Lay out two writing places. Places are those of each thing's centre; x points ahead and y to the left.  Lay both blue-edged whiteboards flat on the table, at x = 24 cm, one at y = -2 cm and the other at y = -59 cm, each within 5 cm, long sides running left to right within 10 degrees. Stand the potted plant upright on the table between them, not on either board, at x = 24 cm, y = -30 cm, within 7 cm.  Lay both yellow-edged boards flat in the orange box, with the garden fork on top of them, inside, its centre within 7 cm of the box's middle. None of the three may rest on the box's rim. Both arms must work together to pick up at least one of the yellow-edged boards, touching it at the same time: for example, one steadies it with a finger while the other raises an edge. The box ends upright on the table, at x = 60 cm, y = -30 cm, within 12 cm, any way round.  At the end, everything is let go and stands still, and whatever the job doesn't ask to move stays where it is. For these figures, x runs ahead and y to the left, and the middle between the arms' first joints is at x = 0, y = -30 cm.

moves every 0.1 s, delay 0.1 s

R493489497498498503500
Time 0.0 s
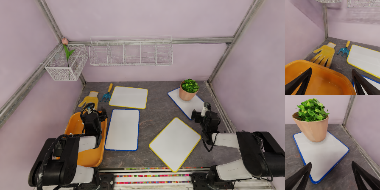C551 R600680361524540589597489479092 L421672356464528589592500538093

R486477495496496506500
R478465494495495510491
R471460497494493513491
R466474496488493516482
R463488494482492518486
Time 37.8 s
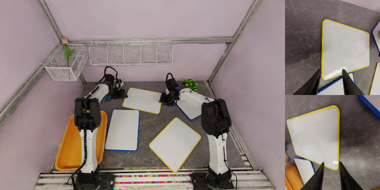C551 R534689383465589528588542478033 L465688396547582532588458478048

L499504499
L499504499
L499504499
L499504499
L499504499
L499503499
L499503499
L499503499
R497509501 L497513497499501500500
R495519501500499500500 L494523495499503500500
R495525501 L495527496
R497527499 L497526500
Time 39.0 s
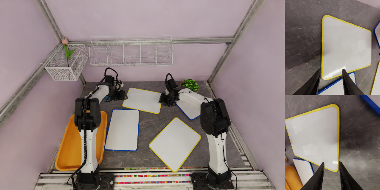C551 R533693383465589528588541479033 L464692393547583530588458478048

R499522498 L497522503
R500517498 L498522503
R498511499 L500519502
R496508499 L501516501
R494507498 L502514501
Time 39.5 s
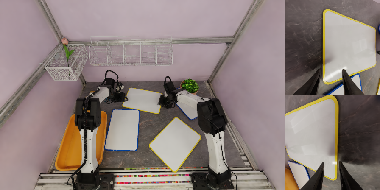C551 R533698384465589528589541479033 L464695394547582531588458477048

R492506498 L502514500
R491504500 L502514500
R491501503 L502515500
R491499504 L502514500
R491499503 L502514499
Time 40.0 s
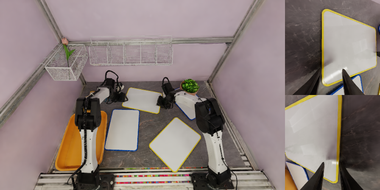C551 R530699384465590528589541480033 L464696394547582532588459476048

R490499501 L501513499
R490500500 L501513499
R493500499 L501512498
R495500499 L501509498
R496500498 L501509497
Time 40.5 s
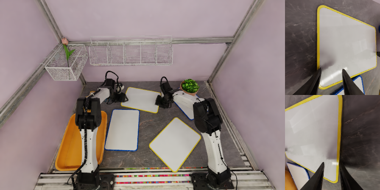C551 R528699385466590528589540480033 L465697395548582532587458476048

R496500498 L500508497
R496500498 L500508497
R496500498 L499508496
R496500499 L499508497
R496500499 L498508497
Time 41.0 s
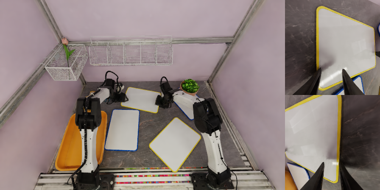C551 R528699385466590528589540479033 L465697395549581532587457475048

R496500498 L498508497
R496500498 L498508497497499502500
R496500499 L498508497497499502500
R496500499 L497508497497499502500
R497500499 L497508496497499502500
R497500499 L497508496497499502500
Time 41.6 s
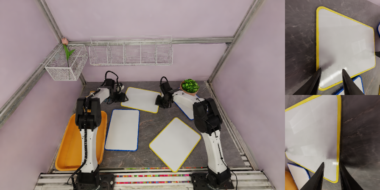C551 R527699384466590528589540478034 L465697395549581532587457475048

R497500499 L497508496497499502500
R497500499 L497508496497499502500
R497500499 L498508496497499502500
R497500499 L498508496497499502500
R497500499 L497508496497499502500
R498500499 L498508496497499502500
R498500499 L498508496497499502500
R498500499 L498508496497499502500
R498500499 L497508496497499502500
R498500499 L497508496497499502500
R498500499 L498508496497499502500
L498508496497499502500
L498508496497499502500
L498508495497499502500
L498500496497499501500
L496492496497499501500
L490493497497499501500
L485493499497499501500
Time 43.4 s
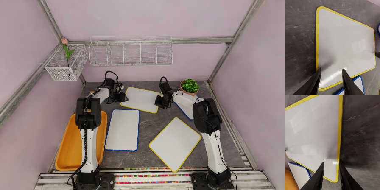C551 R526699384464589527588542479034 L464697395549581532587457475048

R505501502 L485493500
R507501503 L486493499
R510502504501502497500 L488497499
R511502504501503497500 L490500499
R511502504500503497500 L490502499
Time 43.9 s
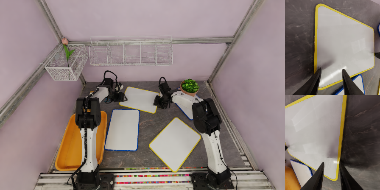C551 R524699383462589526588543480034 L463697395550581530586456475048

R510502503500502497500 L491505499
R508502502500502497500 L491508499
R507502501 L491509499500498502500
R505501501 L491509499500498502500
R504501500 L492509499499498503500
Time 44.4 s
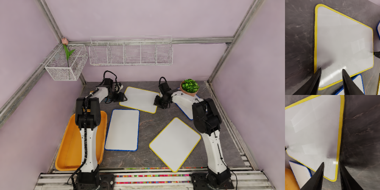C551 R525699384464589528589542480034 L463697396552580530585454474048

R503501499 L492509498499498504500
R502501499 L492509498499498504500
R501501499 L492509498499498504500
L492509498499498504500
L492509498499498504500
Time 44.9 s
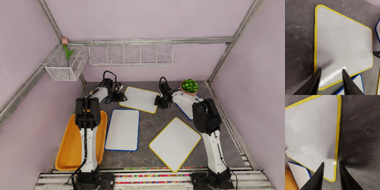C551 R526699384465590527589541479034 L463697396552580530585454474048

L492509498499498504500
R499498501 L492509498499498504500
R500498501 L492509498499498504500
R499498501 L492509498499498504500
R500498501 L492509498499498504500
R500498501 L492509498499498504500
R500498501 L497501499499498504500
R500498501 L502493500499498504500
R500498501 L501487500499498504500
R500498501 L499481500499497504500
R499498501 L496480501499497503500
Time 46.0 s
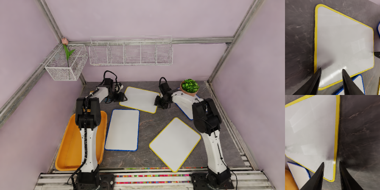C551 R526700384465590527589541479034 L463697395550581530586456475048

R499498501 L494478502
L490478505
L486478508503498500500
L484479510504499500500
L481481511505499500500
